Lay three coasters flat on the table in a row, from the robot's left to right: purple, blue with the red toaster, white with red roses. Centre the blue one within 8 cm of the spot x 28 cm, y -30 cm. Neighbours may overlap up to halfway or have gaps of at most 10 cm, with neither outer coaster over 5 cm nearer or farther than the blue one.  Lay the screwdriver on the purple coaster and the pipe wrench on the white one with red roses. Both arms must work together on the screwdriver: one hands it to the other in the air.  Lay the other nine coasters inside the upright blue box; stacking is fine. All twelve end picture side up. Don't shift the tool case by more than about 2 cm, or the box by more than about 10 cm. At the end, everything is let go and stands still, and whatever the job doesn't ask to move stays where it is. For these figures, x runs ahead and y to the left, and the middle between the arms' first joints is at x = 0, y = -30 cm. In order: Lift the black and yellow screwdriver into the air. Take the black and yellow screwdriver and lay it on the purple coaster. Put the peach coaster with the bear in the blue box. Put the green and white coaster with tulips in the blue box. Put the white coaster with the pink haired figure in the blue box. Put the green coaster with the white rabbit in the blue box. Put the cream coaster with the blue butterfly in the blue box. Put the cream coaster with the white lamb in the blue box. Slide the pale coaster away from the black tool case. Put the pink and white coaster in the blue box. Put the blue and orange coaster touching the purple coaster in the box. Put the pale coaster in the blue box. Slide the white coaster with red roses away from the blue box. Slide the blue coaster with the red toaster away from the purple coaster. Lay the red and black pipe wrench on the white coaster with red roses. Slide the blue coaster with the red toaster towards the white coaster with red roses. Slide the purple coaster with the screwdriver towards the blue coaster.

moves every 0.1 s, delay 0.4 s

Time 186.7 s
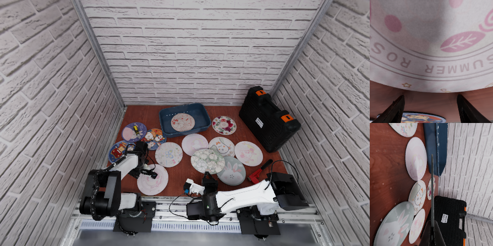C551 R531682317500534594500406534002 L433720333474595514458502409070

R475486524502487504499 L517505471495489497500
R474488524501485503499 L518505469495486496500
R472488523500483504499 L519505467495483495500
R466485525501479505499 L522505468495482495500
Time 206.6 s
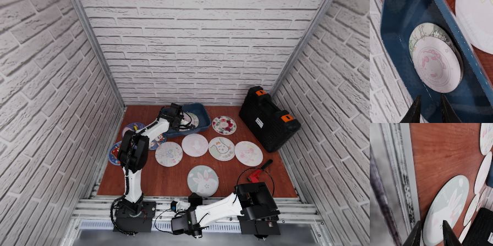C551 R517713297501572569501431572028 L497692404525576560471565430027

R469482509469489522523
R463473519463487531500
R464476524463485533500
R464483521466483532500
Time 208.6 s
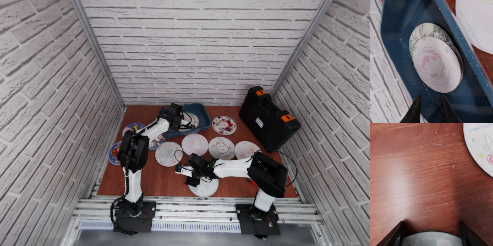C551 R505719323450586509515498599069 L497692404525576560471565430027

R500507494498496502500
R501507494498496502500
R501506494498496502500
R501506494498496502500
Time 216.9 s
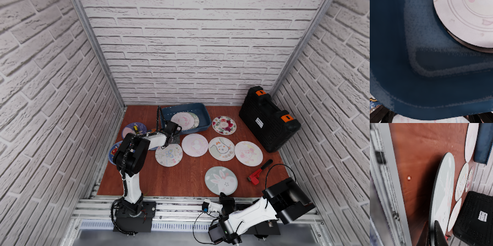C551 R553707300499555583499417555005 L478716387498583555600498507090

R501450543514499497500 L493512494
R504465536510500495500 L493510494
R504477526506500494499 L493509494
R500489514504499494499 L493508494498498502500
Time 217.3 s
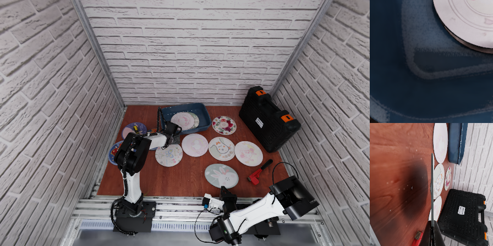C551 R552691307497542591503409542002 L478718387498583555600498507090

R497495507503498495499 L493509493498498502500
R496498503503498496499 L492508493498498502500
R496499502502499498499 L492508493498498502500
R497499502 L493508493498498502500
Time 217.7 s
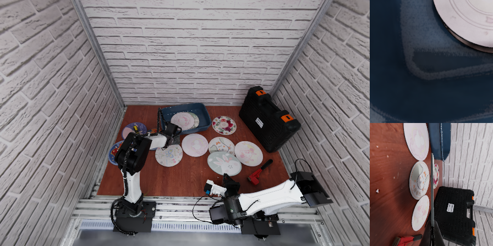C551 R555682316501537593504407537002 L478719387498583556600498507090

R497499502 L493508493497499502500
R497499502 L494508492496499502500
R498500502 L494508492496499502500
L495507493496499501500
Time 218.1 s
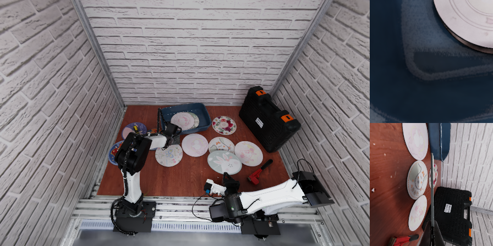C551 R555682316500536593501407536002 L478719387498582557600498507090

L495507493497499501500
L496506493497499501500
L496507493496499501500
L497506493496500501500
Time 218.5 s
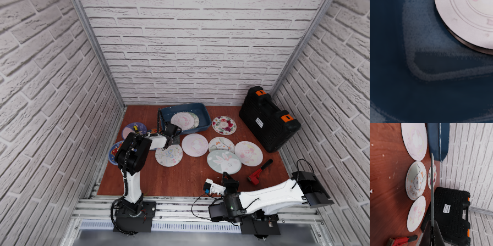C551 R554681317500535594501406535002 L478719387497582557600498508090

L497506493496500501500
R489498506501496502499 L494513480491500502500
R477496513501493505500 L491519468487500503500
R475493519501491506500 L489518463487498504500
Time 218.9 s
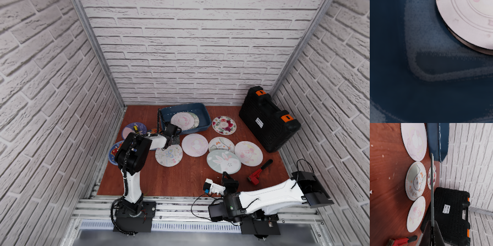C551 R554681317500535594500406535002 L478719388497582558600498508090

R476491521502490505499 L488517461488496504500
R476490521503488502499 L486516461489491503500
R474490521503487501499 L485516461490487503500
R473490521502485501499 L484515459490483502500
R470490521501484503499 L484514457490482502500
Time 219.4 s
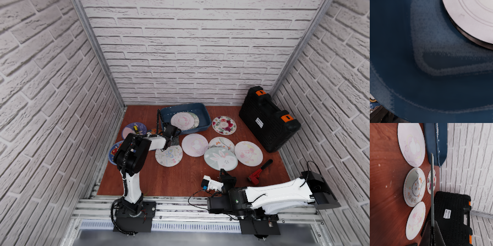C551 R550680322495535594503406535002 L475719384494582557599500511090

R465488522501480504499 L486514454490482501500
R459485523502477506500 L489513452490482501500
R452480532504472507500 L494512451490484500500
R447476540507469508500 L499511450491486499500
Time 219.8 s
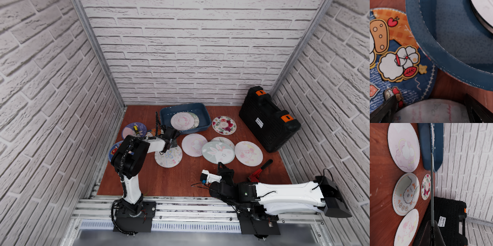C551 R548679330491532594498405532001 L470720379484582555597501526090

R445480553506469506500 L504511450491490498500
R442481560506470505500 L507510450491494499500
R440480566505473505500 L513509452491499498500
R439479569505475507500 L518509453490503498500
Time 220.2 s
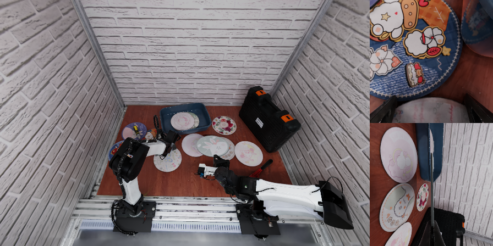C551 R542678343480534592493406533001 L468720370475582551590501544090

R440481569504477507500 L523509456489508496500
R443486569502478506500 L526509459488512496500
R444489568501480505500 L527509462488517495500
R446492567499481504500 L529508464488520495500
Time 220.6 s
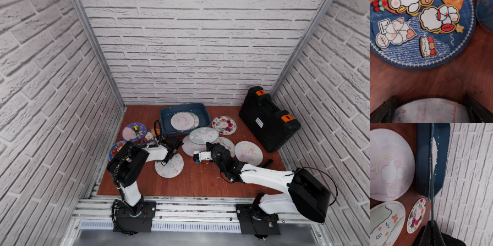C551 R532682366469540586482408536001 L470720360472582549587501549090

R452503560496483501500 L531508465487523495500
R458513554493485499499 L533508467487526495500
R467529537487489495499 L533507468488528496500
R474542523483491493499 L532507467488530497500
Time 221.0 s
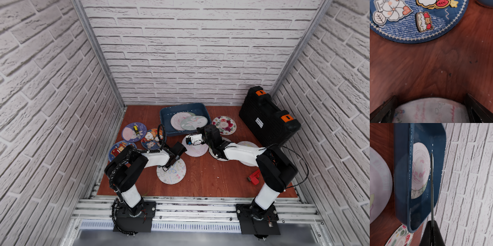C551 R520682393460541582479409535002 L475720352477584549591501542090

R482549504478492490514 L529508465488529498500
R489551492476493489509 L525508464488528499500
R496545483473494488517 L519507466489522500500
R501539477472495487509 L513507469490516501500
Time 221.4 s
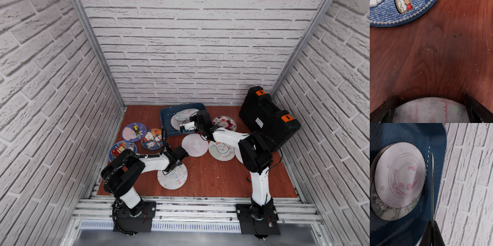C551 R511689411459550576473414542002 L481720347487586549597501525090

R500524479476495490506 L510501477492512501500
R499512482480495493500 L508496483494509501500
R497491485489496499507 L504490484493508502500
R496474487497496504507 L502485485493508502500
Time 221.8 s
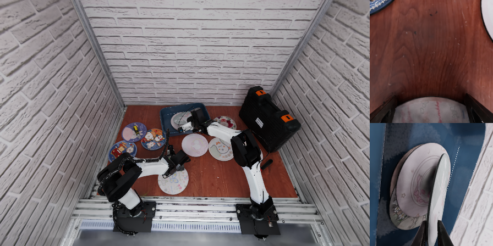C551 R510701411467571562461430559020 L485720341495588548599501510090

R497470485501496507500 L503473490495508502500
R496461486504496508500 L507460496498508500500
R493462490504496509500 L515460497501514501460
R490469495504496509500 L521464496504521502460
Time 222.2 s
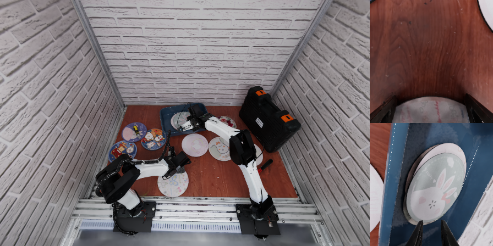C551 R512701409472580553456440567027 L485720337494590543600503508090

R489481496502496507500 L524471481502535509460
R489488496501496507500 L525473470501546515476
R489488496501496507500 L528469467503552518486
R489488496501495507500 L529466470506554518500
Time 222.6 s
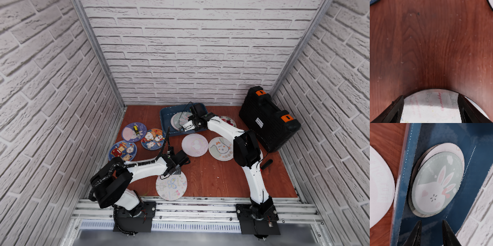C551 R514695406471579555457438566027 L483714333492592538600509499051

R489488496501495507500 L531469473513552520500
R490487497501496506500 L531474474518550521500
R492486499502497505500 L533481471522549522500
R494488500502498504500 L534487469524547522500
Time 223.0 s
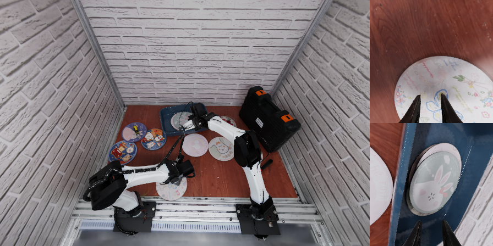C551 R514695406471579555457438566027 L487711319490593537584527453028

R496494500 L535495468522543519500
L535500468519538515500
R500505499 L530502476513527508500
R501505499 L526502482507518503500
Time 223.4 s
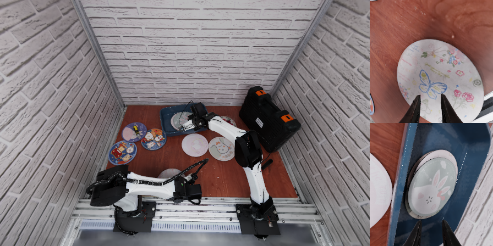C551 R511692405465576554458435564027 L493710306490584554538553425028

R501504499 L523496490504510497500
R501503499 L523493494502507494500
R501503499 L524490496501505492500
R501502500 L524490495501505492500
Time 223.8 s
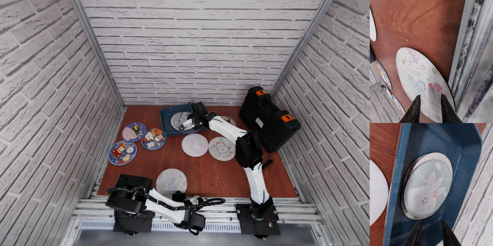C551 R511691405464576555459434563027 L496715297493574567500567426028

L523490495501505492500
L523490495501505492500
L520492496501504493500
L513494497500502495500
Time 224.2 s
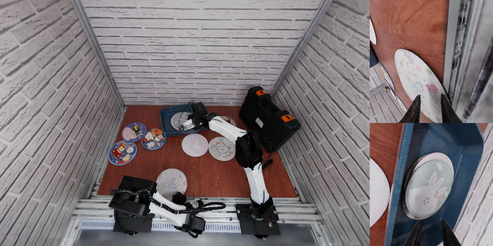C551 R511691405464576554458435563027 L496716297493573568498568427028

L507496499500501497500
L503497499
L501498500
L501498499
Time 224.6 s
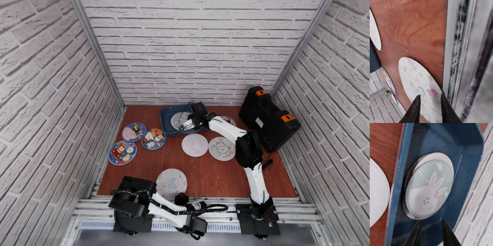C551 R511691405464576554458435563027 L501714296499573569499569427028

hold
hold
hold
hold
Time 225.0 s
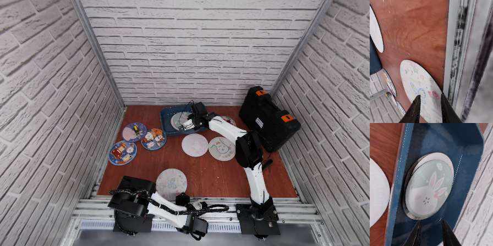C551 R511691405464576554458435563027 L501713296500573569499569427028

hold
R506494501499508504540 L508501502501500499500
R512487502498516508540 L518503504502500497500
R526483501496528516524 L519512503502500497500
R537478500495538522500 L515523500
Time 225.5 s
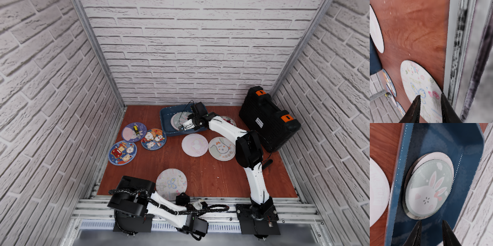C551 R511691405464576555458435563027 L502713296501573569499569427028

R545479499494545526500 L501527503
R547481502495548528500 L493524505500499502500
R546489500494549529500 L476519506
R546495498493549529500 L461516506501499504500
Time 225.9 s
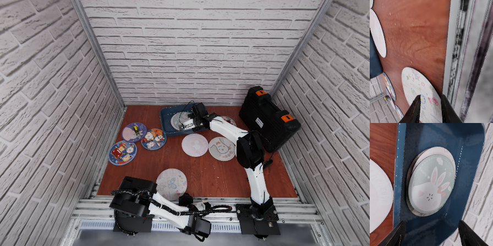C551 R517691403469577556476436573070 L507715295504572569501569428028

R545497497493549529500 L454513506500499503500
R545495496494549528500 L454511503498498502500
R545493497495549529500 L459510501497498500500
R544493497496549529500 L461509501498498500500
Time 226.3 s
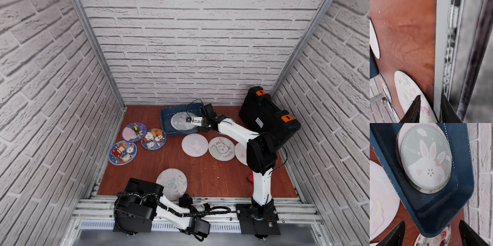C551 R532689402480576562526442578070 L502719297503571571500571429028

R544507498495549530500 L463509503498498501500
R544521498495549530500 L464509505498497502500
R544539497494548529500 L471505504500497503491
R543548498495547529500 L473501503502497506491
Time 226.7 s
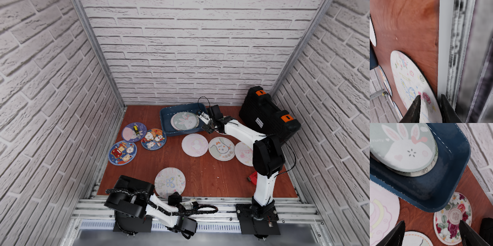C551 R545688401491576564571459558070 L490720299503570571499572430027

R537550500497542525500 L474489504508497509476
R532552502498536521500 L475477506512497509481
R519546502498523514500 L478463511519498509487
R509538501499514508500 L482456512521497508489
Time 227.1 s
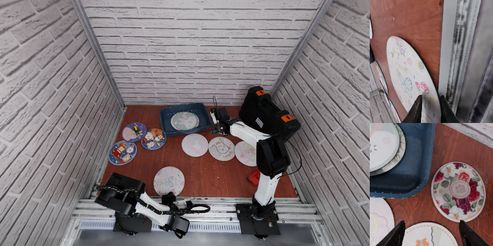C551 R559698399501581559597484520070 L485721299505571571502571429019

R501526502500507505500 L488449513522499506492
R499521503501504503500 L492443516523500505493
R499520502500502502500 L495441525522501504495
R500522500 L498440533520502503500
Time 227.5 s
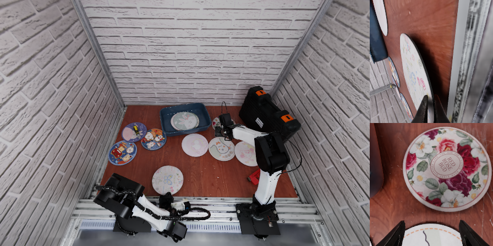C551 R568712397506584555600497493070 L482712299503560580498580440007

R500521498 L498445540516501502500
R500520498 L498449544515500503500
R501519498 L495463536510500505500
R501520498 L494476526506499506499
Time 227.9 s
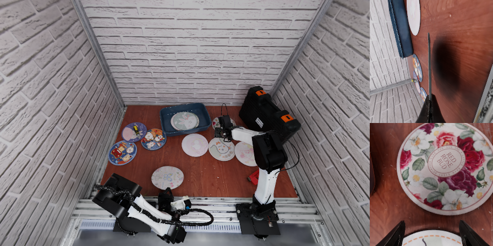C551 R568714398506583556600499491070 L483696304505545589500589455002

R501518497 L498488514504501506499
R501516497 L501495507503501506499
R500513498 L503498503503502505499
R500512499 L502498503502501503499
